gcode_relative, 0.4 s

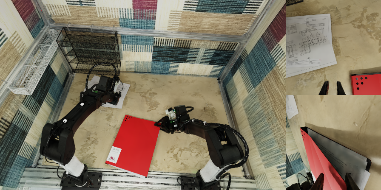R 303 -84 50, 18 75 -64, -19 -62 -76, 30. L 413 174 175, 55 -19 -81, -34 -94 0, 12. Camera -110 11 967, 57 0 -82, 4 -100 3

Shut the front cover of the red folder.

T1 G91 G1 X-4.6 Y-10.5 Z-4.9 A-2.5 B0.9 C0.3 S30.9
T2 G91 G1 X37.4 Y-7.3 Z-25.3 A0.5 B0.5 C-0.3 S10.8
